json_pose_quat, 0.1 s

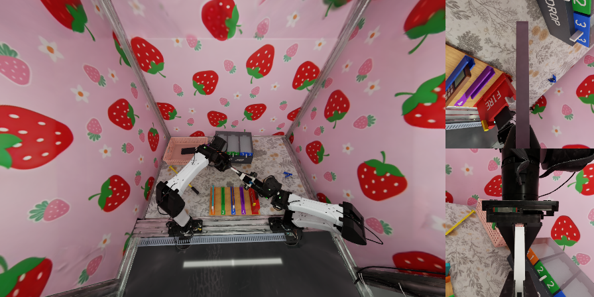R 215 -13 268, 66 75 -2, 66 -57 49, 9. L 279 33 234, 12 -57 -82, 66 -57 49, 9. Camera -119 87 893, 63 -2 -77, -3 -100 0
{"right": {"position": [0.215, -0.013, 0.268], "rotation": [0.118, -0.553, -0.450, -0.691], "gripper": 0.009}, "left": {"position": [0.279, 0.033, 0.234], "rotation": [0.299, 0.883, 0.357, -0.055], "gripper": 0.009}}

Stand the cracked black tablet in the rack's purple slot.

{"right": {"position": [0.215, -0.012, 0.267], "rotation": [0.115, -0.553, -0.451, -0.691], "gripper": 0.032}, "left": {"position": [0.278, 0.030, 0.233], "rotation": [0.303, 0.882, 0.357, -0.054], "gripper": 0.000}}
